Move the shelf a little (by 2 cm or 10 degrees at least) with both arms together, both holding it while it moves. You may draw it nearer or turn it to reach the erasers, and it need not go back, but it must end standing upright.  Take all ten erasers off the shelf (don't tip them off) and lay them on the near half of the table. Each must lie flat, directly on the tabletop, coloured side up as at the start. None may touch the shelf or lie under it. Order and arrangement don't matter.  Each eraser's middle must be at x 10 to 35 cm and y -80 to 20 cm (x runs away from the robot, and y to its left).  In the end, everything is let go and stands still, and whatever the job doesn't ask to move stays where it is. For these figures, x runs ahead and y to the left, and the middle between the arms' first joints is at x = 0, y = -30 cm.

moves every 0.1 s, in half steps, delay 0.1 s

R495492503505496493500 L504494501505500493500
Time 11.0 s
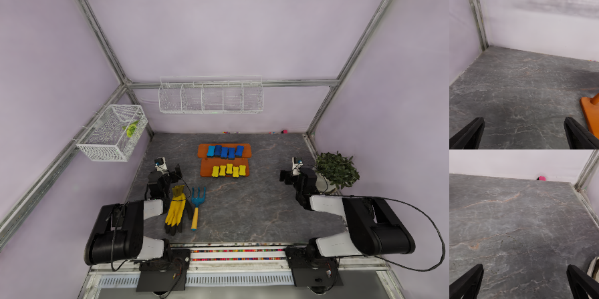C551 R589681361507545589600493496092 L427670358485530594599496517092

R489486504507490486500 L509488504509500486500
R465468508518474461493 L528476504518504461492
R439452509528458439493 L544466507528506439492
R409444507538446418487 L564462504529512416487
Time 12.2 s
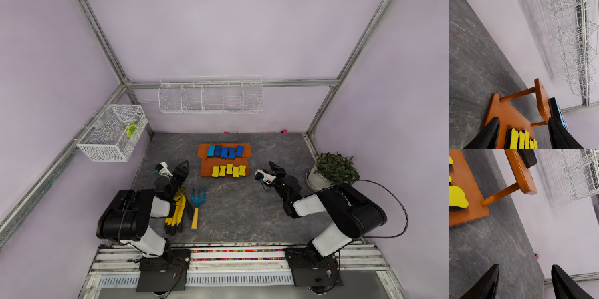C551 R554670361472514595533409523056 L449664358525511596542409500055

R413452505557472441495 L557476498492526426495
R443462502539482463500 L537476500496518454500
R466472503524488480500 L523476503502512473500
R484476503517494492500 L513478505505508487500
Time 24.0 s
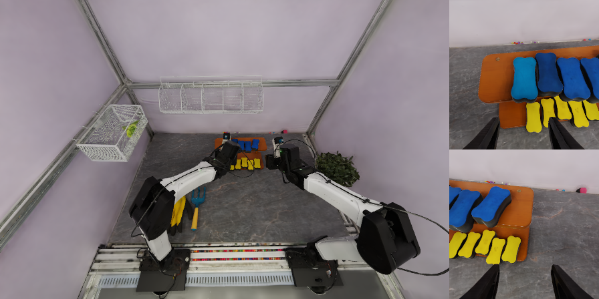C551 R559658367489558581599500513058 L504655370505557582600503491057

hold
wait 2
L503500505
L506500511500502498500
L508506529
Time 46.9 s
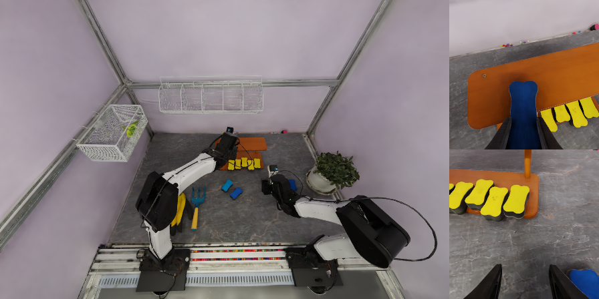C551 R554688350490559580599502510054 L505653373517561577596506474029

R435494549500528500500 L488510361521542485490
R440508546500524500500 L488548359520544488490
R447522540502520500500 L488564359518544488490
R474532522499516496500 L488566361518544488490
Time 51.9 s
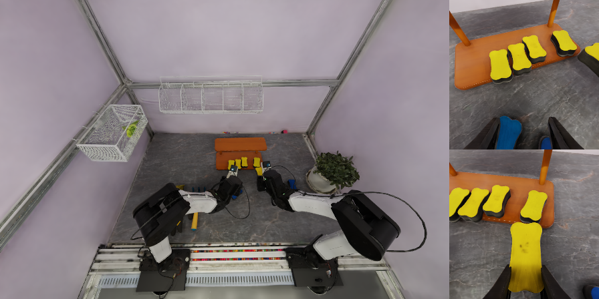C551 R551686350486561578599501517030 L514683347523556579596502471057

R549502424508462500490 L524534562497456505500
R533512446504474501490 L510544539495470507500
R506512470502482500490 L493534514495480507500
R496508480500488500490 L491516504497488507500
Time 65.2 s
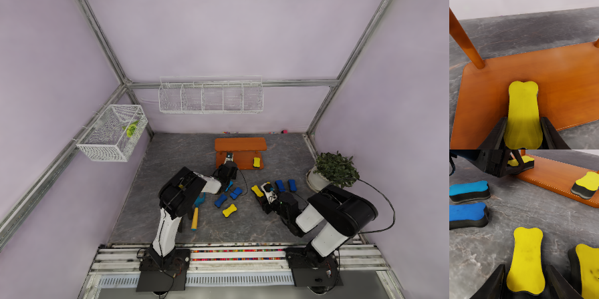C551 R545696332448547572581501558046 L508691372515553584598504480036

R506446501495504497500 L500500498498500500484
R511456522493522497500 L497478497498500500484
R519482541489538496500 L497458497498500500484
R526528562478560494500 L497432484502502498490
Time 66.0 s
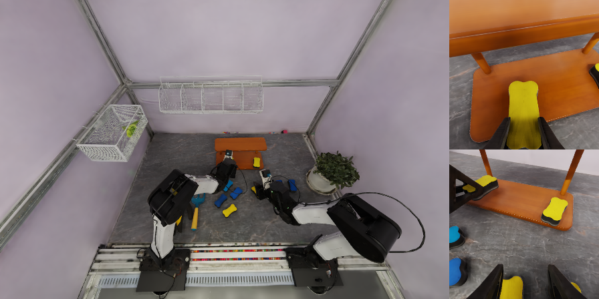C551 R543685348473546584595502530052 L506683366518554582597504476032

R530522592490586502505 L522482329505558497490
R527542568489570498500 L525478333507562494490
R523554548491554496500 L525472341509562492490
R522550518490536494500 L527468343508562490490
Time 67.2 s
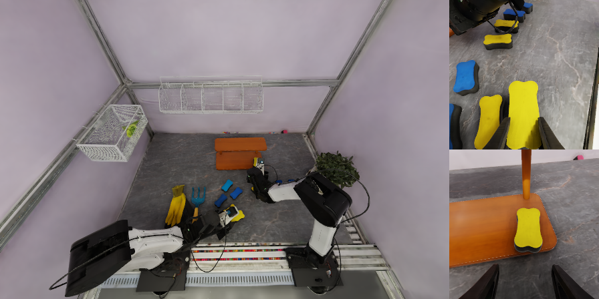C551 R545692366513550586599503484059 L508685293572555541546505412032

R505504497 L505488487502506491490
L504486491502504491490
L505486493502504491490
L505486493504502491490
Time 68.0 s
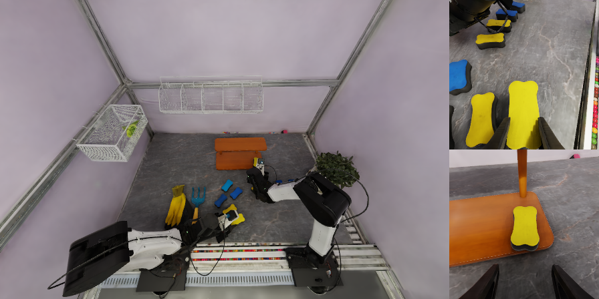C551 R546692366515551585598502482059 L508684291575554539543505410032

hold
hold
hold
hold
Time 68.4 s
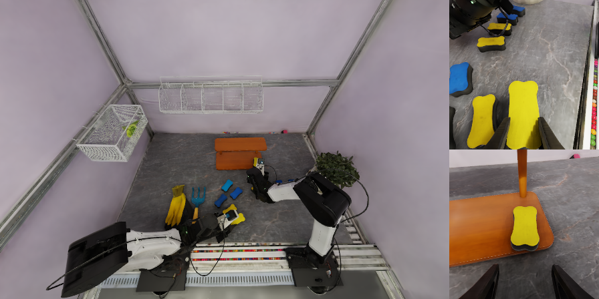C551 R546692366515551585598502482059 L508684291576552539543504410032

hold
R497500505 L510492500505506493490
R496500511502498500500 L521482502509514484490
R500504531 L518502508511512483490
R503504551502496500500 L512526516510508488490
R504500567 L497552507502504500490
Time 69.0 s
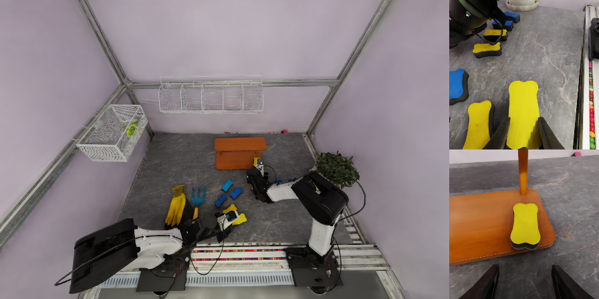C551 R546694367515551585598501482059 L509685291579549536539505408032

R510498574 L491556498498504509490
R504496556504498501500 L500524498
R500496537 L502506502
R496494519 L503498503502500498514
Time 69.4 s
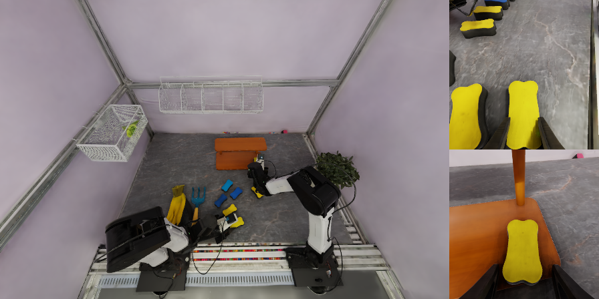C551 R549696376516551584598500481059 L508694290577554534537505407032

R495490513 L501500504500500498514
R493490514 L498504502500500500511
R494490511 L498506502
R494490511 L498508500
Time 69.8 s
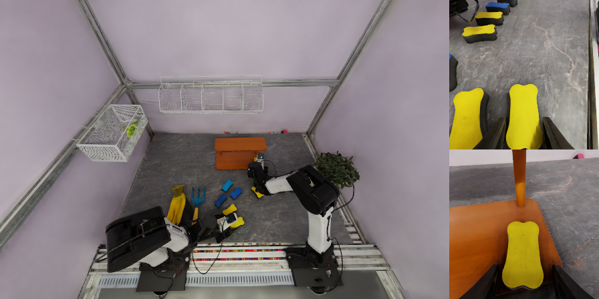C551 R548696376516551585598500481059 L508693291578552534537505407044

R494490511 L498506500
R496490509503498503460 L494498499497500505500
R498494509502498502460 L491494496495500507500
R501498504500500500475 L489464496495498507500
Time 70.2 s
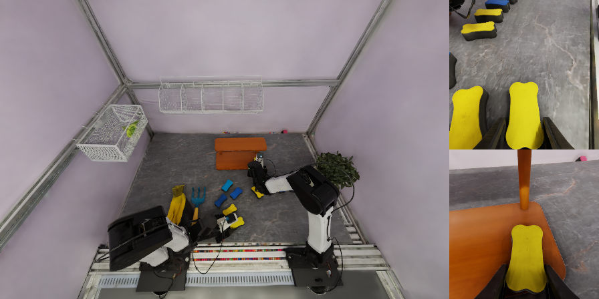C551 R547695377514550585598501483036 L508693291578553534537505407044

R502498502500500500484 L489440498495498507500
R502478500498500500484 L468422515494486510500
R505460495498500498484 L443426529491476514500
R500436482498496498490 L403442554486458519505
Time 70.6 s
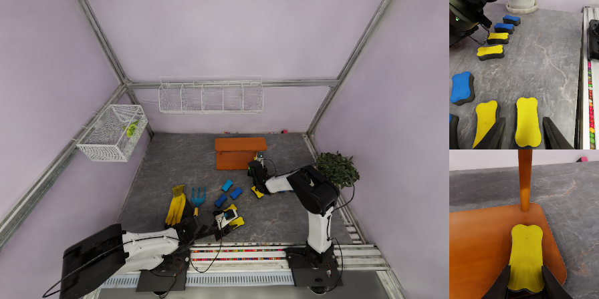C551 R548695378514551585599501483032 L507678293580547538540506408044

R494412471500494502490 L378454569482446520505
R475424424500472502490 L363482585482436520514
R462456373494452499490 L359502586481434518511
R453500328484428493490 L359516588483432514518
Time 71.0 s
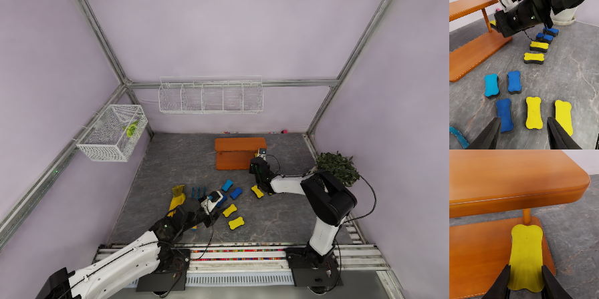C551 R547683373508549587599503489032 L491667307565549558564506423057

R447510321484414493490 L362508591486432509513
R450506327486408493490 L368490598493432504518
R451502329489406494490 L371478604496432501512
R451506339490410494490 L378480598498436498511
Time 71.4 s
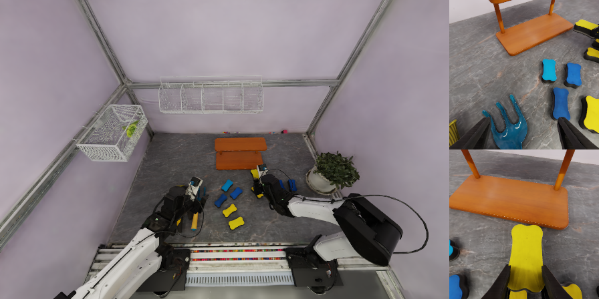C551 R541683346476556579596501528032 L469670323536557574588505453080

R458518343490416492490 L385478594500438498506
R471530377490436490490 L417476571502454500500
R484538407490456490490 L444472555504468499500
R494532442490474492490 L470470533506482499500
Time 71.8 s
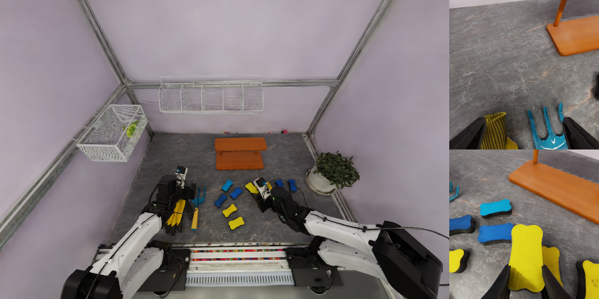C551 R535683327450558565580500561032 L452672335513563577598505480089

R498526462493484495490 L482474520506488499500
R500514473495490497490 L491474514508492498500
R502510479498494498490 L494476511506494499500
R502510481 L494476511506494499500
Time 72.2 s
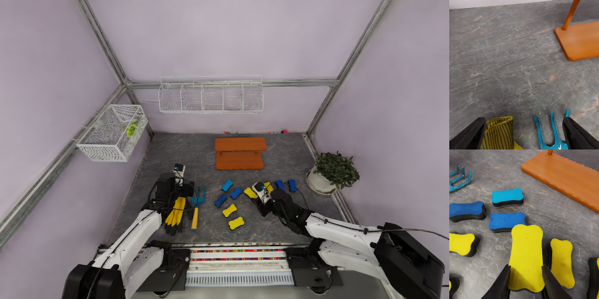C551 R534685323447560560575500566032 L450671337510562578599505484089

R502510481 L494478511506494499500
R501508485 L496480509506494499500
R500504492 L497486505
R501502496 L498492502
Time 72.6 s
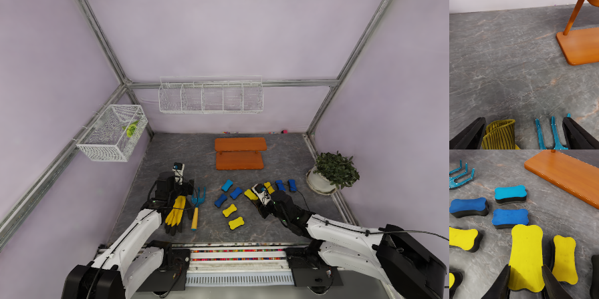C551 R534686321446561559574500567032 L450670338508561579599504486089

R502504498 L500492502
L502494502
L502494502
hold
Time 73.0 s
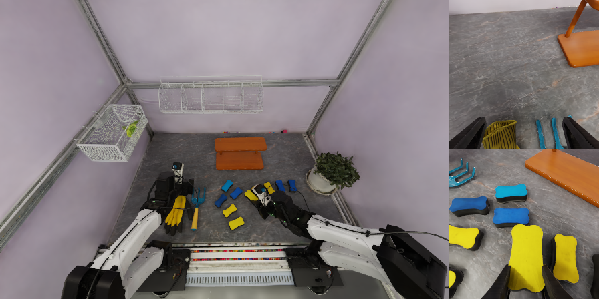C551 R534686320446561558574500568032 L449669339507560579599504487089

hold
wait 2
R493494508505500505490
R485486516511500512490
R485508517511500512490
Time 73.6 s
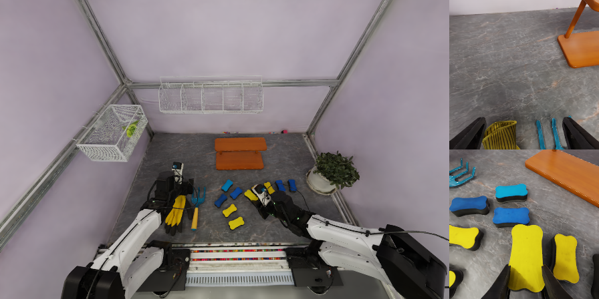C551 R534687321446561558574500568032 L449669339507560580599504487089

R485526517511500512490
R495544507503500503490
R504542499498502498490
R499510506
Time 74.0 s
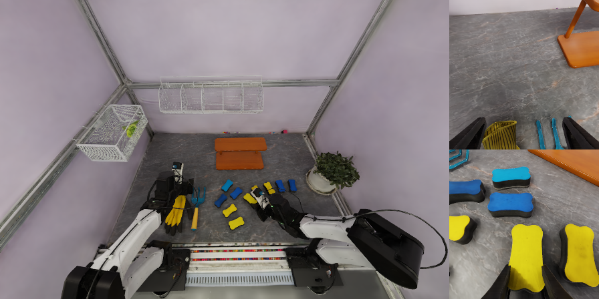C551 R534696320447563557573501568032 L449669339507560580599504487089

R498496509505502503490
R500494508503502503515
R499496506503502503515
R499496506502502502512
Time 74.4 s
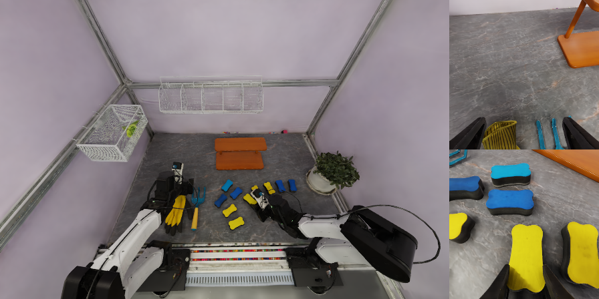C551 R534697320446562557573501568040 L449669339507560580599504487089

R499496506
R501496506
R501498506
R502492502500502500500
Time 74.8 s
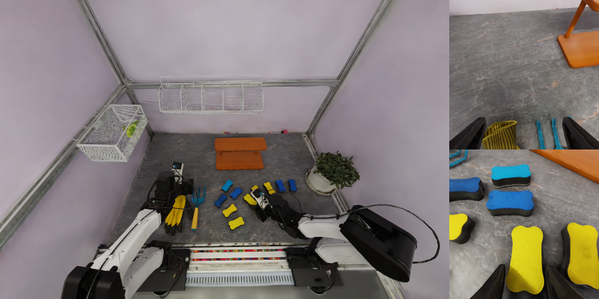C551 R534696320446562557573501568046 L449668339507560580599504487089

R505488497497502497500
R507458496
R508432500
R532412514497512497500
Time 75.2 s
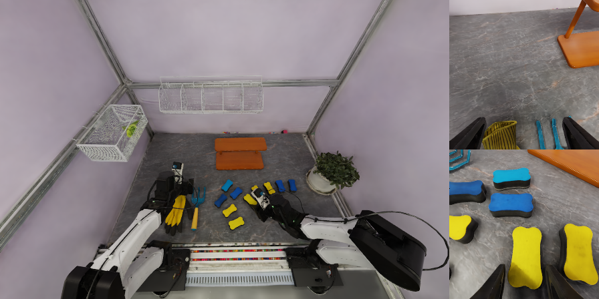C551 R534692320445561558573501568046 L449668339507560580599504487089

R560414520492522493500
R606432536488538490509
R635444548488550490509
R653472557488558492526
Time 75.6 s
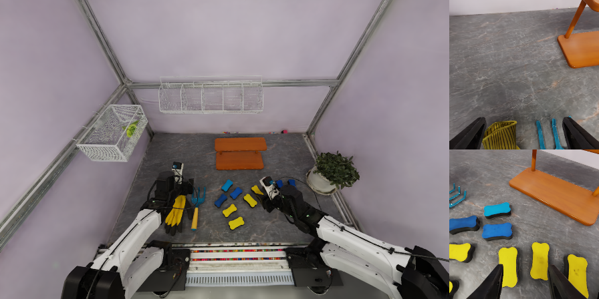C551 R543674327452556568582501557052 L449668339507560580599504487089

R654488561490560494522
R650500560491558496525
R643496563495556497514
R607490550498542498508
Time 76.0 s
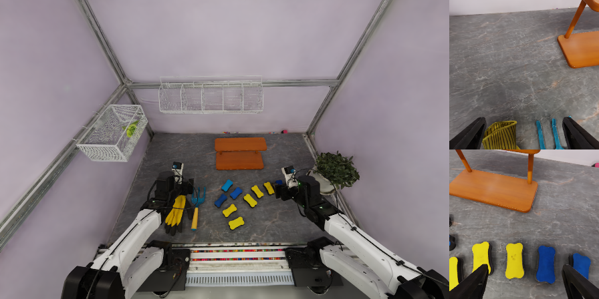C551 R570673338480560577597501524085 L449668339507560580599504487089

R576488537500528500500
R538480523504514499500
R516476517506506499500
R507474513506504499500
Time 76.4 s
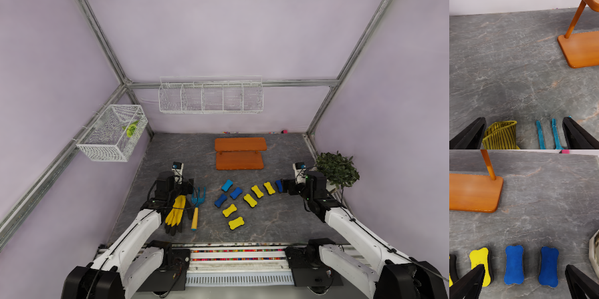C551 R582675342493563577600501509089 L449668339507560580599504487089

R504476511506502501500
R503476512506502501500
R502478510
R504480509
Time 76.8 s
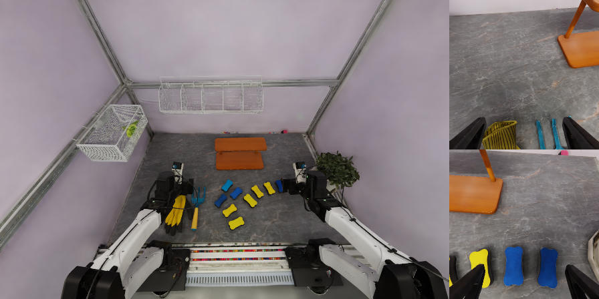C551 R582674342493563578600501509089 L449668339507560580599504487089

R503486505
R502494502
hold
hold
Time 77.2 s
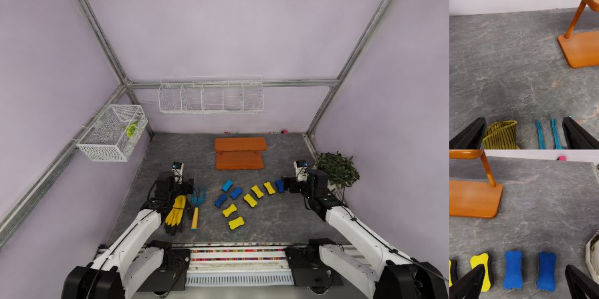C551 R582672343493561579600501508089 L449668339507560580599504487089

hold
hold
hold
hold
hold
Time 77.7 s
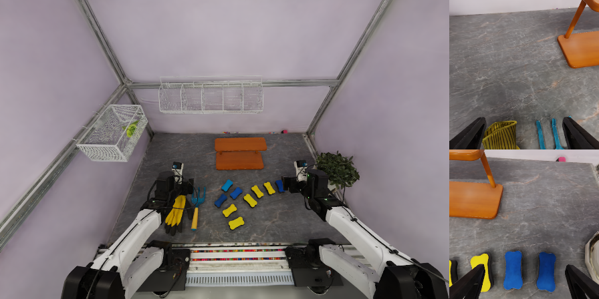C551 R582672343493561579600501508089 L449668339507560580599504487089

hold
hold
hold
hold
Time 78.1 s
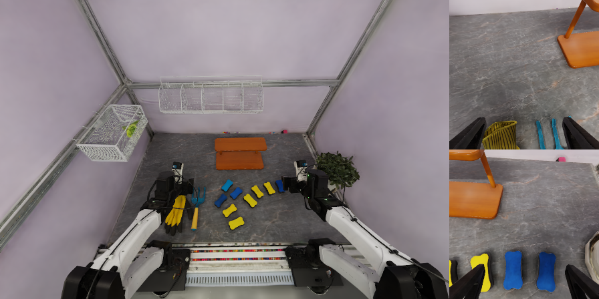C551 R582672343493561579600501508089 L449668339507560580599504487089

hold
hold
hold
hold
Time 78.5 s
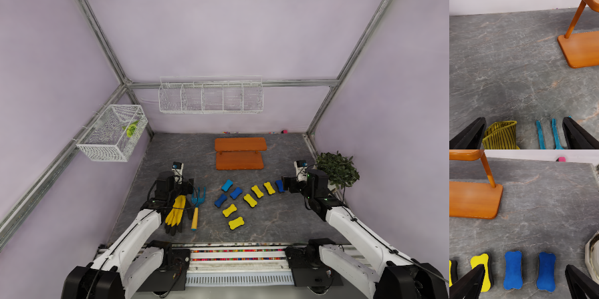C551 R582672343493561579600501508089 L449668339508560580599504487089

hold
hold
